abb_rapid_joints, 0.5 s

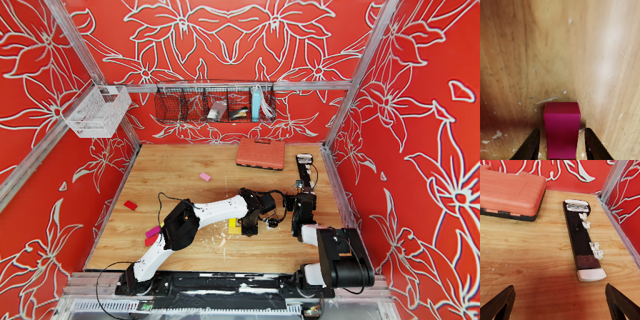R joints 3 81 17 37 12 -3, 353 -324 86, 88 -16 -44, -11 -98 15, 93. L joints -63 136 111 -65 0 29, 213 -98 20, 0 0 -100, -100 0 0, 43. Camera -121 -82 899, 64 3 -77, 1 -100 -2
T_ROB_R: MoveAbsJ [2.8,81.3,16.6,37.0,12.0,-3.5], vmax, fine, tool0;
T_ROB_R: g_MoveTo 92.6;
T_ROB_L: MoveAbsJ [-62.5,136.1,111.2,-65.0,-0.4,29.1], vmax, fine, tool0;
T_ROB_L: g_MoveTo 43.4;

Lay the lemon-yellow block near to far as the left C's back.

T_ROB_R: g_MoveTo 92.7;
T_ROB_L: MoveAbsJ [-61.7,131.8,114.6,-72.7,-0.3,24.8], vmax, fine, tool0;
T_ROB_L: g_MoveTo 44.8;
